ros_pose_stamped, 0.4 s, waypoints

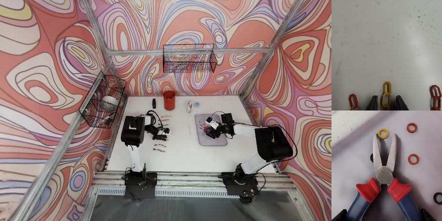R 326 -194 21, 37 44 -82, 76 -65 0, 77. L 273 153 15, -19 -68 -71, -97 26 1, 21. Camera -154 115 880, 63 3 -78, 0 -100 -4
right_pose: {position: {x: 0.3260, y: -0.1944, z: 0.0209}, orientation: {x: -0.866, y: -0.398, z: -0.274, w: 0.128}}
right_gripper: {position: 0.0773}
left_pose: {position: {x: 0.2728, y: 0.1530, z: 0.0149}, orientation: {x: 0.564, y: -0.733, z: 0.229, w: 0.305}}
left_gripper: {position: 0.0211}

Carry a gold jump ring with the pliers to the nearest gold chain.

right_pose: {position: {x: 0.3289, y: -0.1935, z: 0.0282}, orientation: {x: -0.869, y: -0.393, z: -0.276, w: 0.122}}
right_gripper: {position: 0.0735}
left_pose: {position: {x: 0.2751, y: 0.1524, z: 0.0175}, orientation: {x: 0.562, y: -0.734, z: 0.231, w: 0.302}}
left_gripper: {position: 0.0201}
